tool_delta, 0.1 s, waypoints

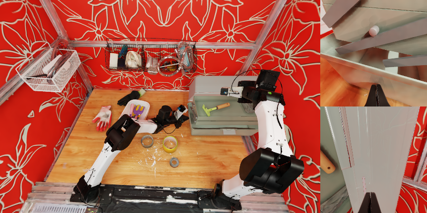R 394 483 526, 3 55 84, 2 -84 55, 0. L 170 731 523, 92 26 29, 31 -3 -95, 0. Camera 794, 0 76 65, 100 1 0

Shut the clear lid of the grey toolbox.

R504464494502503499500 L513502499500502502500
